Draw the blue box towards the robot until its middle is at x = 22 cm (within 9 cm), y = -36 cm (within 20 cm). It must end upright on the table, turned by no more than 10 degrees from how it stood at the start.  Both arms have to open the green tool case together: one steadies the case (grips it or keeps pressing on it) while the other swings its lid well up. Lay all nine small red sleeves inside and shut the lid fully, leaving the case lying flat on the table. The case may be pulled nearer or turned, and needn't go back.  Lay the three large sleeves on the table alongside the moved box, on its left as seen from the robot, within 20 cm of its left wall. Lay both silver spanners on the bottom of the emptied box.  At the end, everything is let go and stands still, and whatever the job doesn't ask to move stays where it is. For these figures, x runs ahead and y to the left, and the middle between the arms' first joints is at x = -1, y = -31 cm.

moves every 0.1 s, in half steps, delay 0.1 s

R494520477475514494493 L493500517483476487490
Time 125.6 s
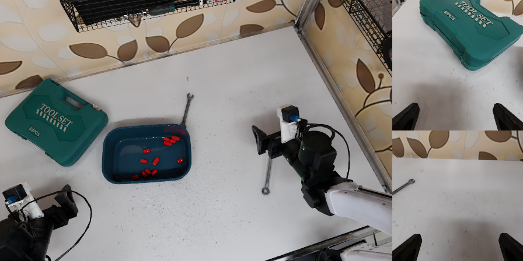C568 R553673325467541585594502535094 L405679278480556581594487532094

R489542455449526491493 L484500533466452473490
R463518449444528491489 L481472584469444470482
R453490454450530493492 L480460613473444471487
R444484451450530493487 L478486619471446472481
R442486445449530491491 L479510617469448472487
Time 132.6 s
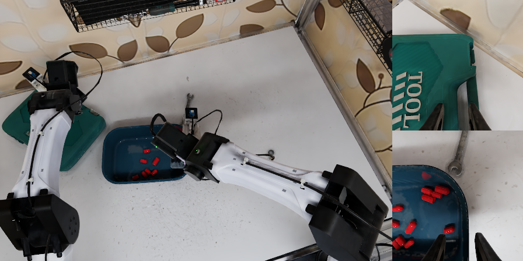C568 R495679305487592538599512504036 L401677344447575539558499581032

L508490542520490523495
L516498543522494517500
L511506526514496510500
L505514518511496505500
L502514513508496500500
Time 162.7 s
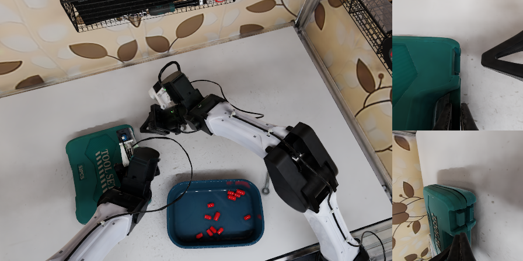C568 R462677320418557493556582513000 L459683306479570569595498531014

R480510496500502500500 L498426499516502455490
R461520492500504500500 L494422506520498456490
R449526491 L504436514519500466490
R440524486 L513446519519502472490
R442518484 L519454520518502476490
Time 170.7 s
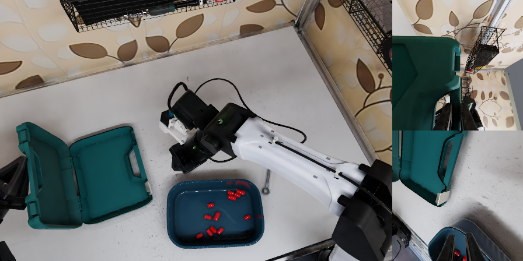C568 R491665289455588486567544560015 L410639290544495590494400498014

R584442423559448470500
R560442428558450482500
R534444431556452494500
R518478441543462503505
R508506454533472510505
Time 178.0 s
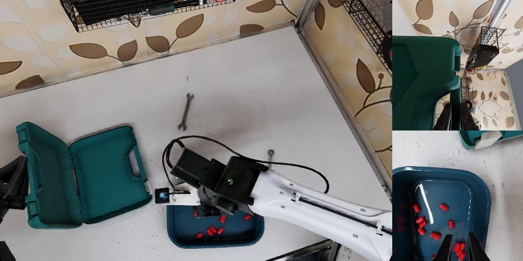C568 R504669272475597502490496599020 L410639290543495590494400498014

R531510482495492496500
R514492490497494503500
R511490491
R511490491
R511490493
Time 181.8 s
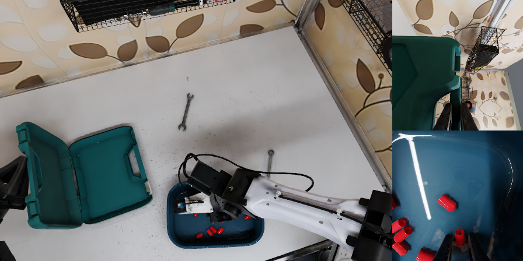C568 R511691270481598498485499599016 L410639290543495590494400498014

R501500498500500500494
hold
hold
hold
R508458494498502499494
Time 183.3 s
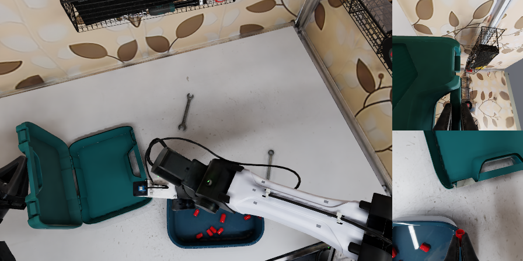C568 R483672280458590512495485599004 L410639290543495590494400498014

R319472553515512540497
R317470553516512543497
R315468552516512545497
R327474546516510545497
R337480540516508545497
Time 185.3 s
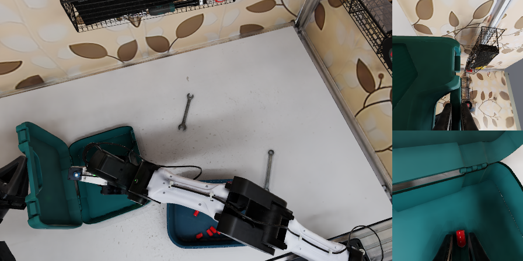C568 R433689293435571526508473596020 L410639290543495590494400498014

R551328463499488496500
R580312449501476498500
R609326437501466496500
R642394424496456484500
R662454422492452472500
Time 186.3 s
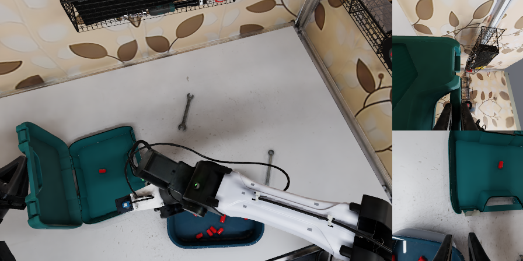C568 R478666272452588500469483593020 L410639290543495590494400498014

R674480415487450473500
R659484423488454478500
R644484431491458483500
R609500445492468491500
R580516457493476496500
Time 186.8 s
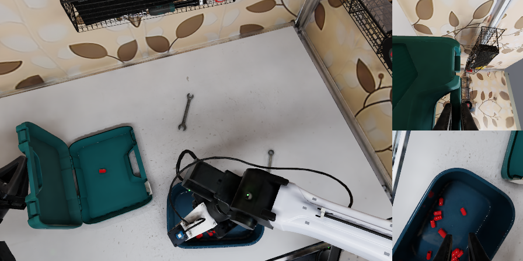C568 R506665260466593488445491583020 L410639290543495590494400498014

R564540463490484493500
R557554465488488490500
R537530476490492497500
R520506483493494502500
R503484490494496506500
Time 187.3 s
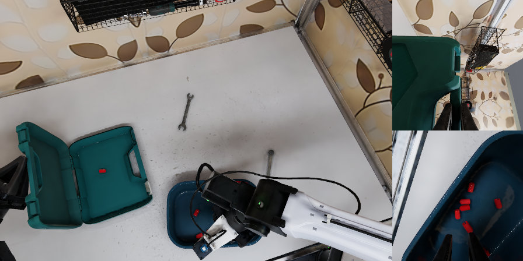C568 R518675255475595482439499579020 L410639290543495590494400498014

R503482490494496506500
R507482490494496505500
R508484488494496505500
R507484490495498503500
R507488490
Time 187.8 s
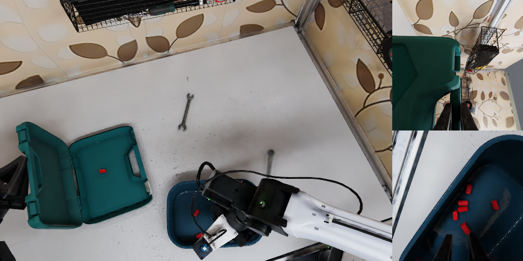C568 R517674255472594482438497579020 L410639290543495590494400498014

R509496492
R506500495
hold
hold
hold
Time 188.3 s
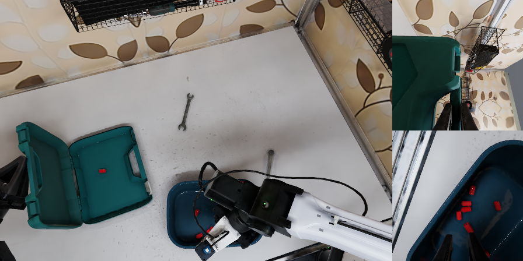C568 R518673254473594480438499578020 L410639290543495590494400498014

hold
R484520510504500507500
R470542516507500512500
R479568513505500510500
R488584507501500502500
R494578505
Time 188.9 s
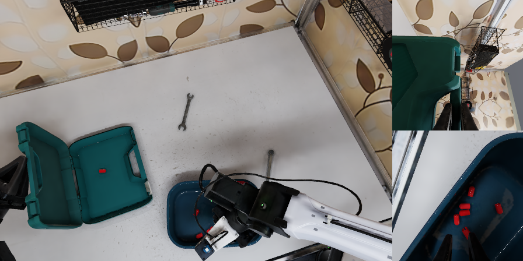C568 R517679254471594481438497578020 L410639290543495590494400498014

R494564505500500500500
R494546505502500501500
R496538501500498500500
R498528499
R500522500
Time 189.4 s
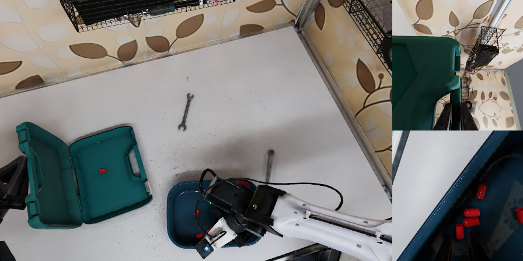C568 R518689254472594480438498578020 L410639290543495590494400498014

R500516500
R500516500
R501516498
R502516499
R502514499
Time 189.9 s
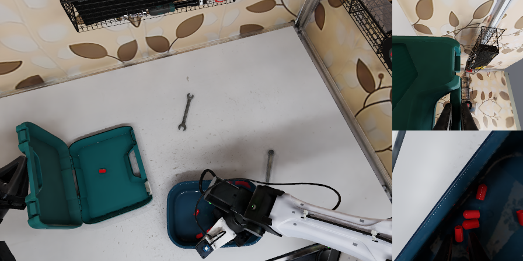C568 R517690254472594480438498578020 L410639290543495590494400498014

R500506500
hold
hold
hold
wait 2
R500500500501500498487
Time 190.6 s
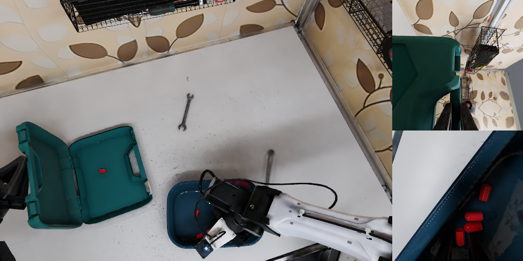C568 R517691254473594479437499578020 L410639290543495590494400498014

R500500500501500498487
R500500500500502500494
hold
hold
hold
R513456498500504494494
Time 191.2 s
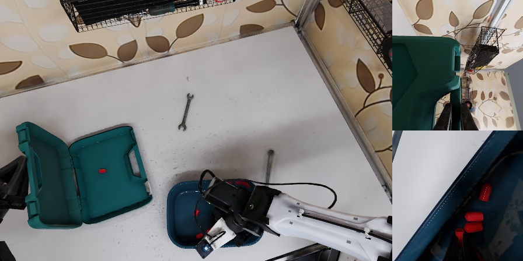C568 R518691254473594479437499578006 L410639290543495590494400498014

R525412493501508490494
R485360514513512512500
R443330535527516535500
R401372549530514538500
R375422554528514532497
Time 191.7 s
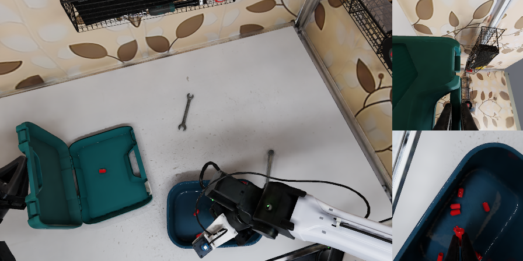C568 R513671257462592487442487580004 L410639290543495590494400498014

R356474561524514524497
R341494569523516522497
R331494574525516527497
R324484578526516531497
R322478577527516533497
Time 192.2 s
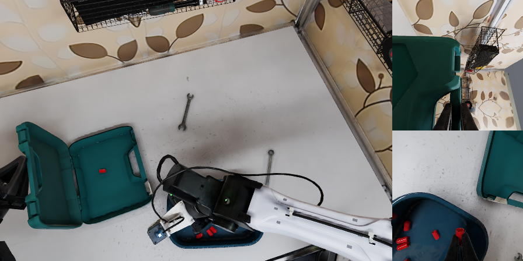C568 R486670267453588500449472581004 L410639290543495590494400498014

R322480575527516533497
R320478575527516533497
R320478575529516536497
R324478570526514537497
R330480563526512539497
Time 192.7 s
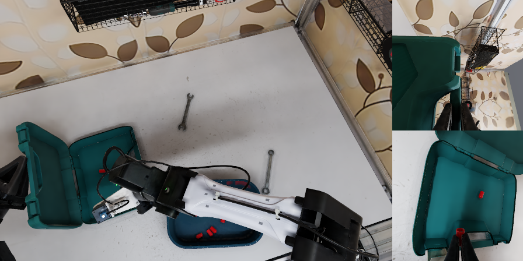C568 R450672282439577517461452578004 L410639290543495590494400498014

R371510546520510531497
R408540533514508523497
R453556517507506512497
R472554510506506508497
R479534506506504508497
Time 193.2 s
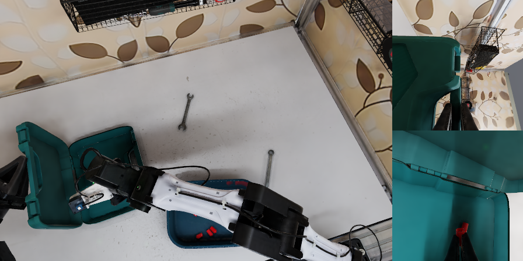C568 R436685287435573522465446577004 L410639290543495590494400498014

R484522505506504508497
R487514502504504507519
R489512503505504506519
R489508501503504505514
R489506503503504505500
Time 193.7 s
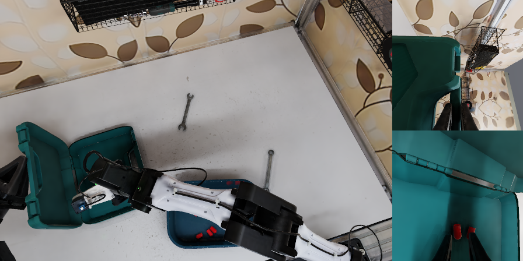C568 R435687287434571522466445576021 L410639290543495590494400498014

R489504501503504505500
R489504501503504505500
R508466494501504498500
R527428487499502491500
R566390482496506484500
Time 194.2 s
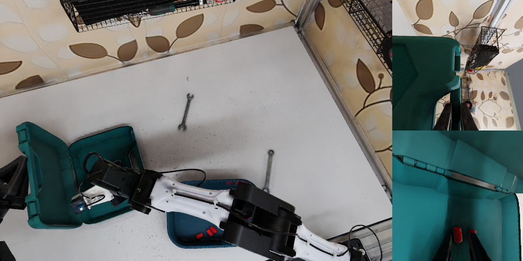C568 R435688287434572523467445577022 L410639290543495590494400498014

R596344479495510482500
R628328472494516479500
R650346466492520472500
R680412457486522458500
R702474449481524444500
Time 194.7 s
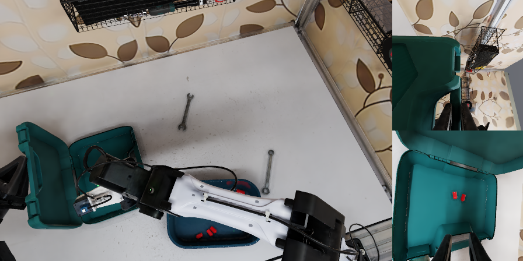C568 R453664283444579525467451581022 L410639290543495590494400498014

R716508445480524435500
R718508443480526435500
R713492446481526440500
R711480447482526442500
R708478448483524445500
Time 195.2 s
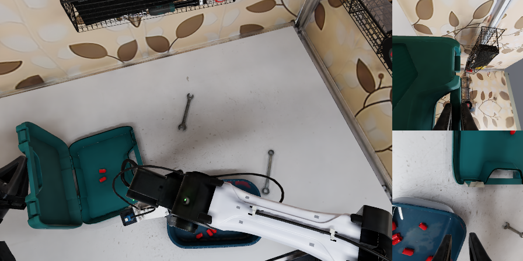C568 R488665273479596519466474590022 L410639290543495590494400498014

R712482450482524442500
R700486454485524447500
R684488460487524454500
R646504473490520465500
R610520483493516475500
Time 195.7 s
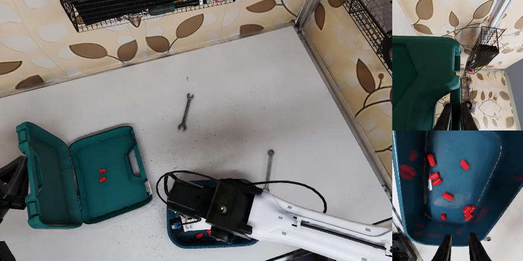C568 R522666264511599510475493597022 L410639290543495590494400498014

R588536485494510477500
R579548482494506477500
R556526488496502486500
R533502495498502493500
R516486501
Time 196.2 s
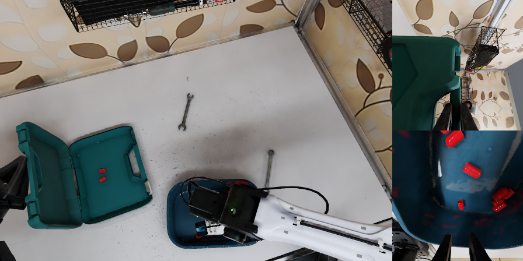C568 R534675261523597506478499598022 L410639290543495590494400498014

R516482501
R519482500
R519482500
R520484498
R518486497
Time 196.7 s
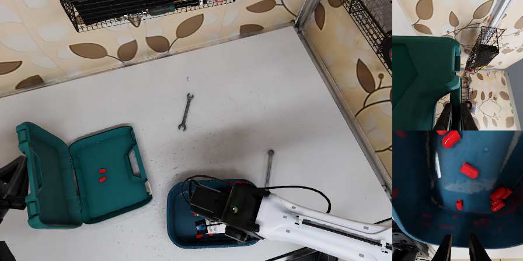C568 R534675261522597506479499598022 L410639290543495590494400498014

R513492498
R509496499
hold
hold
hold
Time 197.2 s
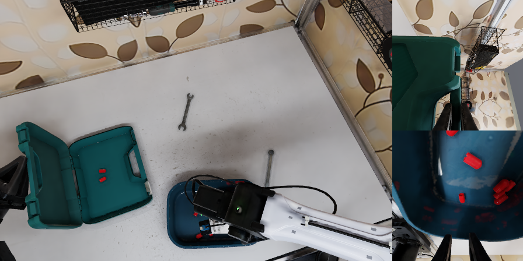C568 R536673261524597505479500598022 L410639290543495590494400498014

hold
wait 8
R482526511504500507500
R468554522506500514500
R478576518505500510500
R495590509500500500500
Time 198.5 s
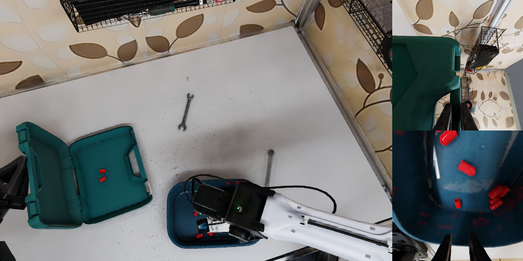C568 R534676262520598507479497598022 L410639290543495590494400498014

R504582501
R504568499499500496500
R504550499499500498500
R505542497497500495500
R507532496
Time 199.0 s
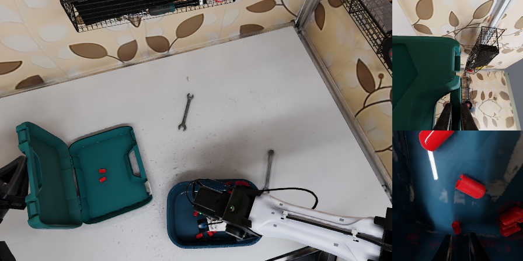C568 R535687263522597507479498598022 L410639290543495590494400498014

R509526497
R510520495
R510518495
R510518495
R510518495
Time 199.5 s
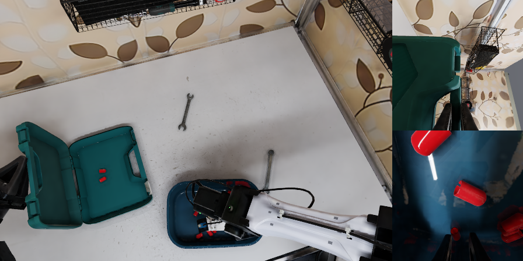C568 R535689263522597507479498598022 L410639290543495590494400498014

R510514495
R505508497
hold
hold
hold
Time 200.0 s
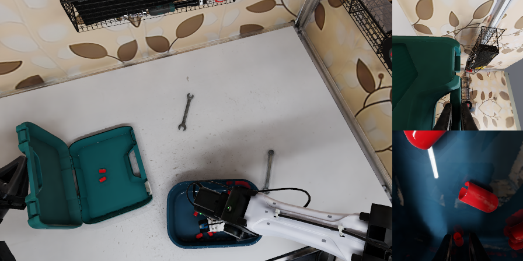C568 R536691262524597506479499598022 L410639290543495590494400498014

hold
hold
R501500498500500500485
R501500498500500500485
R501500498500500500494
hold
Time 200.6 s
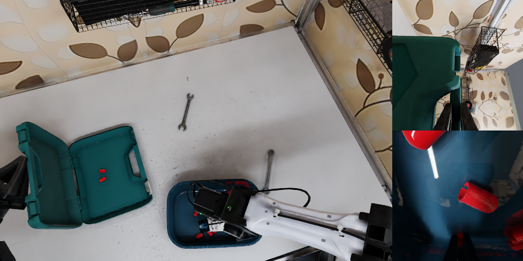C568 R536691263524597506479499598006 L410639290543495590494400498014

hold
hold
R513452491497498497494
R526404485495498494494
R487362500502496520500
R439340521513496546500
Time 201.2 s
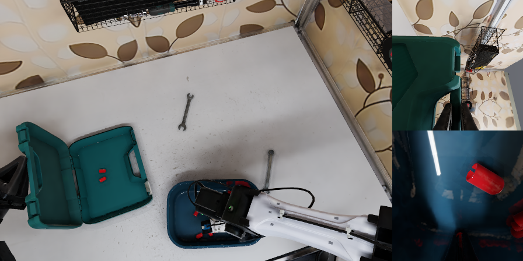C568 R537685262525597505479500598004 L410639290543495590494400498014

R391376536515496555500
R366422543512496550497
R346468547509494540497
R329490552507494540497
R318494555508494542497
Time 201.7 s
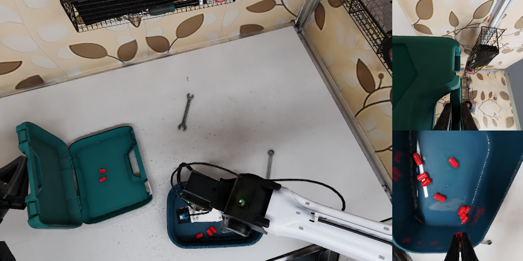C568 R514668271497599514479485597004 L410639290543495590494400498014

R309488557510494549497
R307482556512494550497
R305480556511492552497
R304480553510492549497
R306480552510492549497
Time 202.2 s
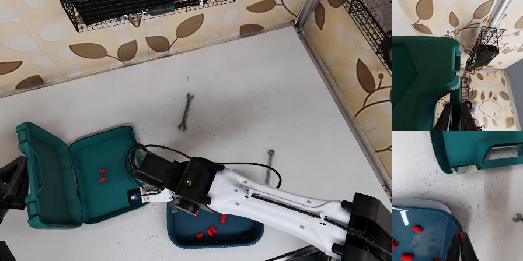C568 R485671281477595519481477595004 L410639290543495590494400498014

R302476553511492552497
R300472552513492554497
R310476549513492552497
R323482546514492550497
R367514531511494539497
